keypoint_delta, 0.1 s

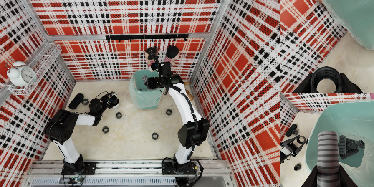R 43 592 559, -52 66 53, 85 35 40, 35. L -214 740 587, 45 11 89, 64 66 -40, 44. Camera 890, -1 78 63, 100 2 0

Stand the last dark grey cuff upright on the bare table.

R503504529544498543485471514 L474515512468479518520542484
